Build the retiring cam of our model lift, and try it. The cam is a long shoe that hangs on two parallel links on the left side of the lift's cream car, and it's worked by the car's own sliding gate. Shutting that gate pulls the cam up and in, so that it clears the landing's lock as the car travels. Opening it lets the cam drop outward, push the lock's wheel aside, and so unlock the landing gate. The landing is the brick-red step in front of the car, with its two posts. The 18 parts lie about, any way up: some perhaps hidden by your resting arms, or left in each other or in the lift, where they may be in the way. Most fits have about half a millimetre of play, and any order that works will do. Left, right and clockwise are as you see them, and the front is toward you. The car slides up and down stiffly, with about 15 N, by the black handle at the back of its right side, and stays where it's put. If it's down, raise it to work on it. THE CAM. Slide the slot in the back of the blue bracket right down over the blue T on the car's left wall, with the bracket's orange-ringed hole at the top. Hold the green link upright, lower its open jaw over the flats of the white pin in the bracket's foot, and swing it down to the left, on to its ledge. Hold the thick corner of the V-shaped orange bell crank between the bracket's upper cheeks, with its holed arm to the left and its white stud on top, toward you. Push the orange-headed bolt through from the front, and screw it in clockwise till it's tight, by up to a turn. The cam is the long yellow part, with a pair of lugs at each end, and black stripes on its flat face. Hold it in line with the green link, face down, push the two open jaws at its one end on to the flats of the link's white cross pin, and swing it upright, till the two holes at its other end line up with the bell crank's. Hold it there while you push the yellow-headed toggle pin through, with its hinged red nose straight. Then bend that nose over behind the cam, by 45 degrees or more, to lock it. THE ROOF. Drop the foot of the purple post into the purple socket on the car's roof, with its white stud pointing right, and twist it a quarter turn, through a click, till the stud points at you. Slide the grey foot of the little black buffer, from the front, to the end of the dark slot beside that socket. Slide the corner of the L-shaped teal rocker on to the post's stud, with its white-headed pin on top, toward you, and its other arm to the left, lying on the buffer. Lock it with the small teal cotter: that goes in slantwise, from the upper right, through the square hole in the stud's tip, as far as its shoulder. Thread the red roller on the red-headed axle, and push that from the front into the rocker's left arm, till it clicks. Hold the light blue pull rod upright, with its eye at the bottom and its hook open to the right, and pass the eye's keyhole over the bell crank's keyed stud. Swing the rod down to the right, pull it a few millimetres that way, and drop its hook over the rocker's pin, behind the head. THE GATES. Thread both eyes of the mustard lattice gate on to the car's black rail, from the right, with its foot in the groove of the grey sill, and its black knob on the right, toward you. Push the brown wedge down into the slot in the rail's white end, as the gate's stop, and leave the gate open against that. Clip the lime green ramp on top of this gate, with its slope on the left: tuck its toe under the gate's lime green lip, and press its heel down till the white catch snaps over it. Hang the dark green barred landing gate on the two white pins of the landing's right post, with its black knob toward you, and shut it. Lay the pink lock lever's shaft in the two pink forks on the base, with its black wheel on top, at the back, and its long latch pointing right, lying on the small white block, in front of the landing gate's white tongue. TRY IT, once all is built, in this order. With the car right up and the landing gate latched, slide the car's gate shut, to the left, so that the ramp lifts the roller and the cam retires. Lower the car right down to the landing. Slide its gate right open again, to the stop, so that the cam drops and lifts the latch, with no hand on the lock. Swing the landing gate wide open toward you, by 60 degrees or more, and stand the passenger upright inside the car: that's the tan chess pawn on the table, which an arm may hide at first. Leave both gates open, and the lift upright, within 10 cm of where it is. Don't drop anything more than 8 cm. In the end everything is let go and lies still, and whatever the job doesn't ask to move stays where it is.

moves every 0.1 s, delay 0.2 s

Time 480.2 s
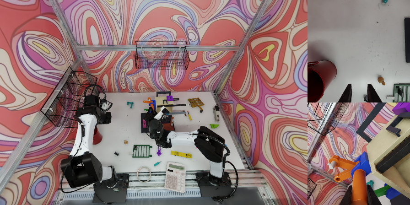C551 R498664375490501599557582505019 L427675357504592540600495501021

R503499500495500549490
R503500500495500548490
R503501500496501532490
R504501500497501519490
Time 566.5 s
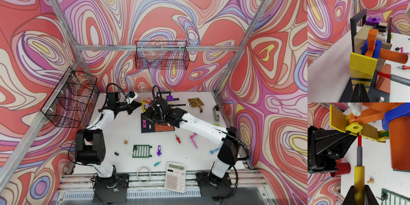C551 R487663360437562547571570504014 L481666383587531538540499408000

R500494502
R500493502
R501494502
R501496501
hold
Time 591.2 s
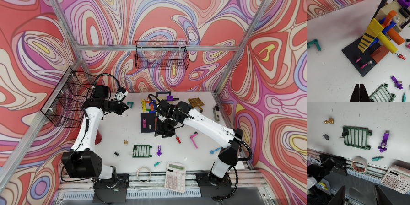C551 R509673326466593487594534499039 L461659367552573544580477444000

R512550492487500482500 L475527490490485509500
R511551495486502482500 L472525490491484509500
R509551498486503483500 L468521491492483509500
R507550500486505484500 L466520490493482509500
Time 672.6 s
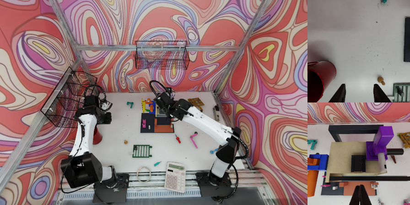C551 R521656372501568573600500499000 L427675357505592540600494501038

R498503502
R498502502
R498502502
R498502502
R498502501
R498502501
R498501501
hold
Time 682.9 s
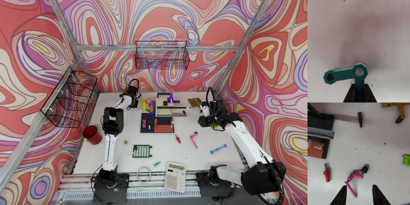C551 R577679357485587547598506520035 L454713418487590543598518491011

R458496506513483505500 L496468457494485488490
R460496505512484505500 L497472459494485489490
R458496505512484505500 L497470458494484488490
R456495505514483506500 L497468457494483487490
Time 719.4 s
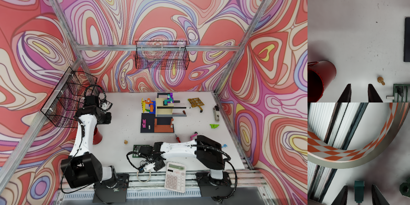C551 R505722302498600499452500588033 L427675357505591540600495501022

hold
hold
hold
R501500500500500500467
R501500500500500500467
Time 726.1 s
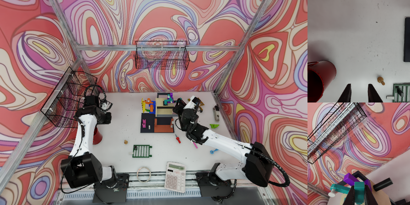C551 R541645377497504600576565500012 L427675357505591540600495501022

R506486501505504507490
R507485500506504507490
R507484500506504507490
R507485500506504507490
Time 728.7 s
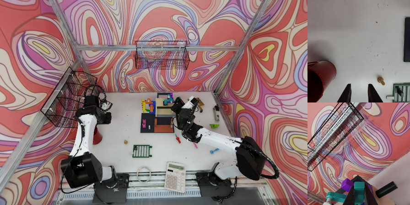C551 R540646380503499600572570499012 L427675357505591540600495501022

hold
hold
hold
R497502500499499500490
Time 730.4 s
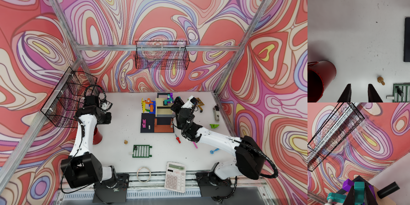C551 R540646381502499600572570499012 L427675357505591540600495501022

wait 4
R501499500500500502490
R500499500500500503490
R500499500500500503490
R501499500500500503490
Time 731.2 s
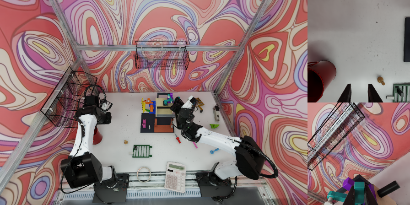C551 R539646380501500600572570499012 L427675357505591540600495501022

hold
hold
hold
R501498500
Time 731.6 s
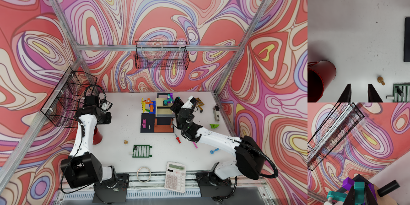C551 R539647380501500600571571499012 L427675357505591540600495501022

R501498500
R501498500
hold
hold
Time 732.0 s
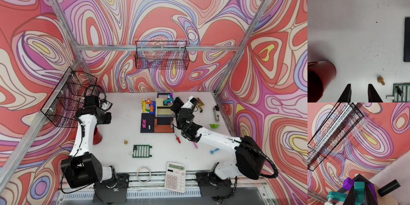C551 R539647381501500600570571499012 L427675357505591540600495501022

hold
hold
hold
R500498500501500499490
R500498500501500497490
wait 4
R500498500
R499497500501499500490
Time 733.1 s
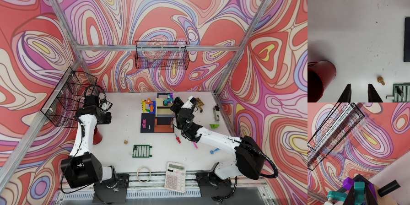C551 R539647381501500600571570499012 L427675357505591540600495501022

R499498500
hold
hold
hold
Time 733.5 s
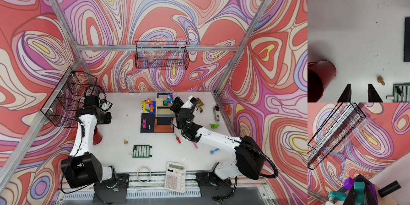C551 R539646381500500600572570500012 L427675357505591540600495501022

hold
R500502500499499500490
R498504500
R498504499
R499504499
R500504500
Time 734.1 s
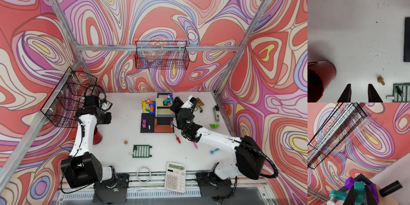C551 R538646381500499600572570501012 L427675357505591540600495501022

R500504500
R500504500
R500504500
R500504500
R500504500
R500504500
R500504500
R500504500
R500504500
R500504500
R499504500498499499490
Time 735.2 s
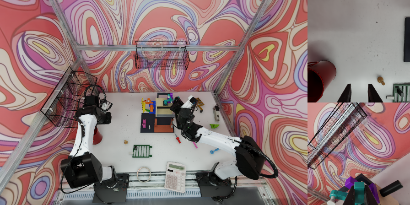C551 R538646381499499600571570501012 L427675357505591540600495501022

R499505500
R499504500
R499502500
hold
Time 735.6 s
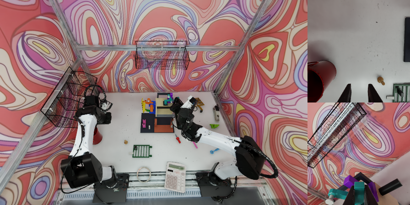C551 R538647381499501600572570500012 L427675357505591540600495501022

hold
R498503499
R496505499500501500490
R495507499
R492509499501501500490
R490510499
R489511499501501500490
R492509499
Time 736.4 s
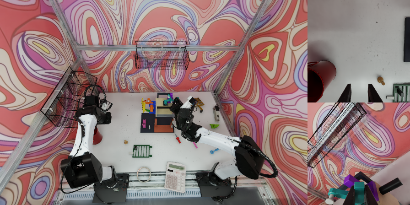C551 R537648380499500600571570500012 L427675357505591540600495501022

R494506499
R496505500
R496504500
R496504500
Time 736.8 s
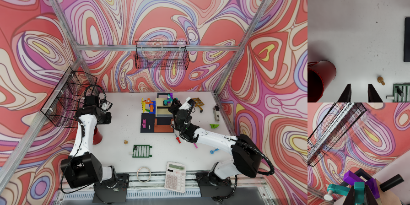C551 R536649380499500600571571501012 L427675357505591540600495501022

R496504500
R497504500
R498503500
R498503500
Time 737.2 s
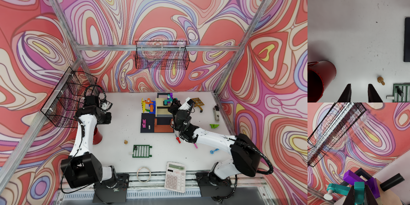C551 R535649380500499600570571500012 L427675357505591540600495501022

R498503500
R498503500
R498503500
R499503500
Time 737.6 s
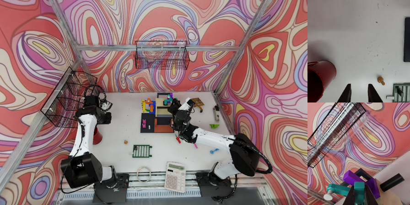C551 R535649380501499600570571500012 L427675357505591540600495501022

R499503500
R499503500
R499503500
R499503500
R499503500500500499514
R499502500500500499512
R499502500500500499510
R501496500
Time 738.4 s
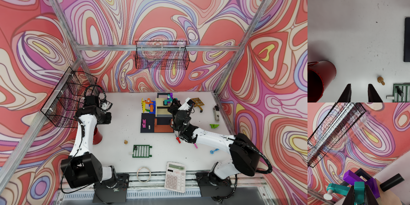C551 R535651380500500600572570500024 L427675357505591540600495501022

R503492500
R503492500502501502500
R503492500502501502500
R503492500502501502500
R503492500
R503493500
R502493500
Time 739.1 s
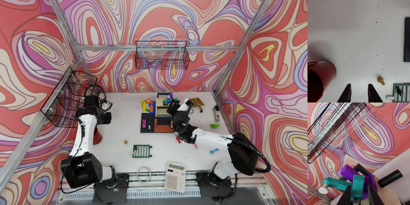C551 R534652380499500600573569500024 L427675357505591540600495501022

R502494500
R502495500
R502495500
R502495500
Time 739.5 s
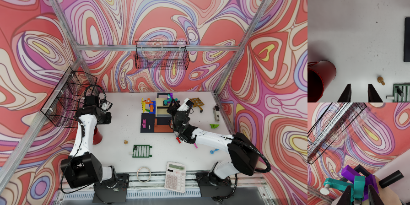C551 R534652380499500600572569501024 L427675357505591540600495501022

R501496500
R500497500
hold
hold
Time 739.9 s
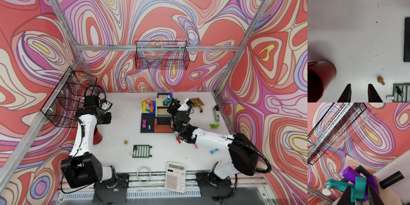C551 R534651380499499600572570501024 L427675357505591540600495501022

hold
R500499492
R500499486
R501501482
R500506485
R500512487497501498500
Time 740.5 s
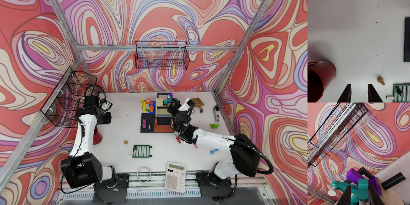C551 R535648378500497600570571502024 L427675357505591540600495501022

R501514488497501498500
R501515487497501497500
R501515487497500497500
R501514488497500497500
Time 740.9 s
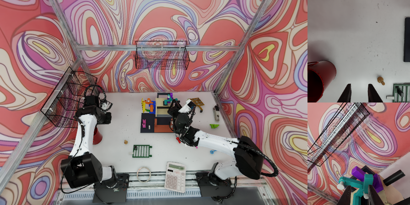C551 R534647374500497600570572503024 L427675357505591540600495501022

R501514488497500497500
R500514491497500497500
R500515494497500497500
R500516496496500496500
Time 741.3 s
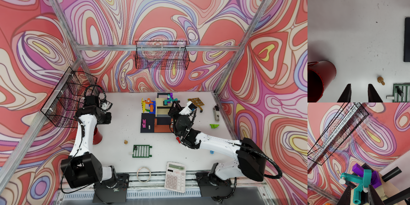C551 R535646371500496600569572503024 L427675357505591540600495501022

R500516497496500496500
R500516497496500496500
R499516497497500496500
R499514497497500497500
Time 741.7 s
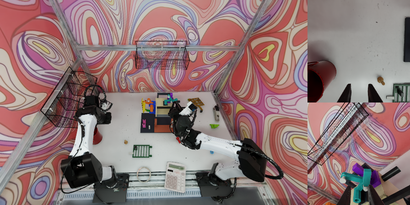C551 R535647371500497600569572502024 L427675357505591540600495501022

R499509498
R500505500
R500503500
hold
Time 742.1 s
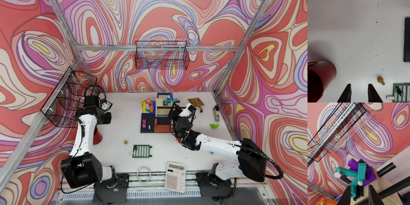C551 R535650370500499600572570501024 L427675357505591540600495501022

hold
hold
hold
R500509493498497497511
R500518485496495493511
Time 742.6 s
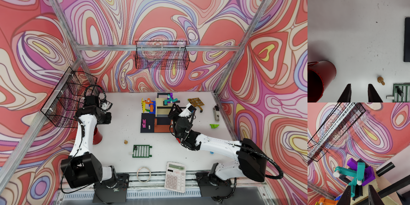C551 R535650370500499600571570500024 L427675357505591540600495501022

R500526477493491488506
R500527473492489486500
R500518481494491489500
R498523482493490486500
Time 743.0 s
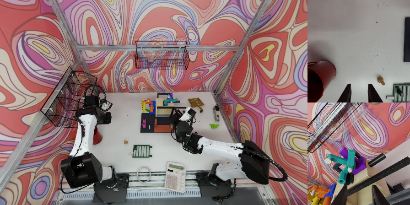C551 R536657365496505600576565500034 L427675357505591540600495501022

R496529481492488484500
R495535478490485481500
R493534478489483480500
R491530482489483480500
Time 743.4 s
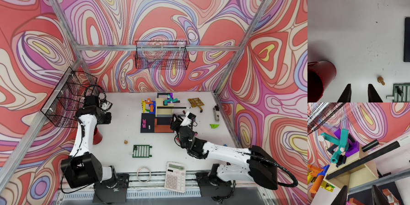C551 R536666357486516598584553504034 L427675357505591540600495501022

R489529483488482480500
R489528486487482480500
R488526487486481480500
R490520490486482482500
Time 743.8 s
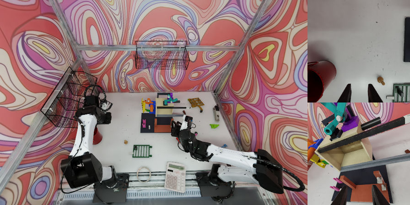C551 R535674353476528593591541511034 L427675357505591540600495501022

R490512492486482483500
R496509493486483484500
R501510492486483484500
R511518488485484482500
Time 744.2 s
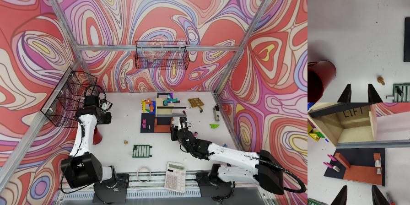C551 R532682349469547582594526521034 L427675357505591540600495501022

R517522485485484481500
R520526483486486483500
R520528483488489485500
R519530483489491487500
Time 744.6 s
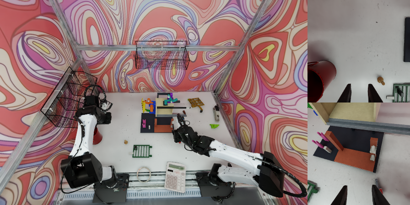C551 R538690345470567567595512530034 L427675357505591540600495501022

R519535483489493488500
R517534485490494490500
R513529488491496492500
R510524492493496494500
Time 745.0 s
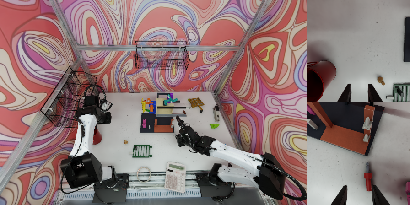C551 R544700340475578557594504535034 L427675357505591540600495501022

R506518495494497495500
R506516495495498496500
R504514496496498497500
R504513496496498497500
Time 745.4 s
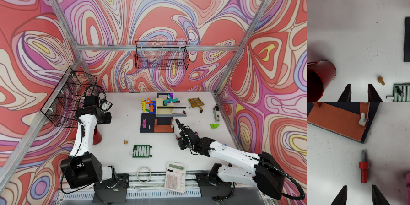C551 R547706337478583552593502537034 L427675357505591540600495501022

R504512497496498497500
R503511498497499498500
R504511498497499498500
R504511498496499498500
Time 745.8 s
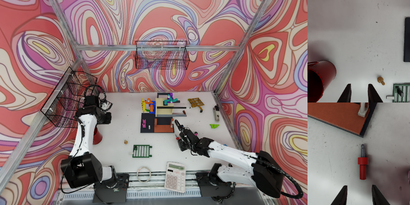C551 R548709336480584549593501537034 L427675357505591540600495501022

R502507500497499499500
R500505501
R500503501
R500503501
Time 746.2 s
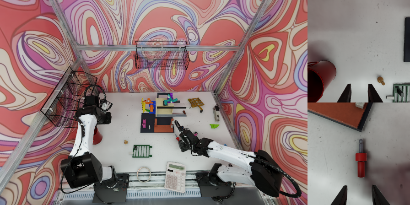C551 R549712335481586547593500537034 L427675357505591540600495501022

R500502501
R500502501
R499502501
hold
